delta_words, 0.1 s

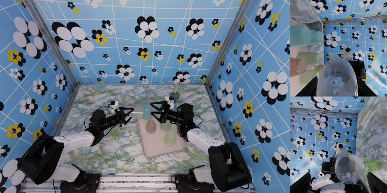R 39 633 428, -91 3 41, 6 100 5, 91. L -82 660 424, 87 5 49, 8 -100 -4, 61. Camera 876, -1 77 64, 100 1 0

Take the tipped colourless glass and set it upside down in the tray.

R right 37 down 35 near 19 tipnear 5 tipright 13 open 1 L right 18 down 8 near 19 tipaway 2 cw 4 tipleft 11 close 41
